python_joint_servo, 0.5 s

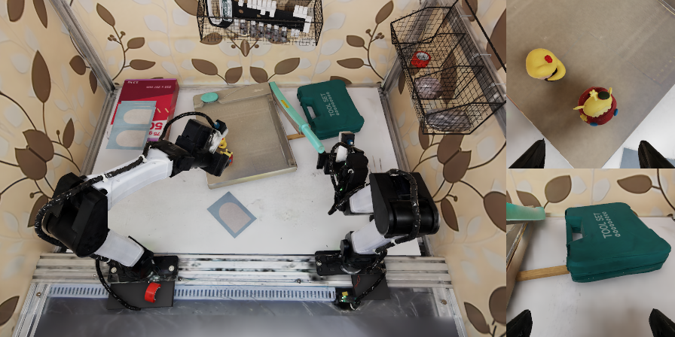R joints -1 87 10 59 -2 1, 348 -299 98, 95 3 -30, 1 -100 -4, 93. L joints -36 86 55 -25 0 -1, 311 84 126, 47 -33 -82, -57 -82 1, 71. Camera -185 -30 919, 50 0 -87, -3 -100 -2
right.servo_j([-0.017, 1.513, 0.182, 1.021, -0.033, 0.011])
right.gripper.move(0.093)
left.servo_j([-0.628, 1.509, 0.963, -0.439, 0.002, -0.009])
left.gripper.move(0.071)

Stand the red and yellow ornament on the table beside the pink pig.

left.servo_j([-0.632, 1.519, 0.982, -0.449, 0.002, -0.009])
left.gripper.move(0.072)
